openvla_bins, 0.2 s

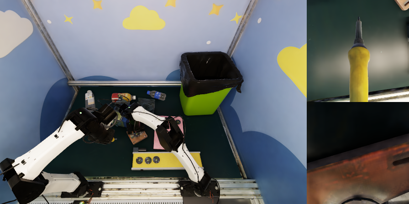R -111 199 928, -1 64 77, 97 -19 17, 57. L -230 189 705, 1 52 85, 98 14 -10, 14. Camera 879, 1 -64 -77

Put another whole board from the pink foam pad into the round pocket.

131 118 118 127 126 128 151 128 128 128 128 128 128 1
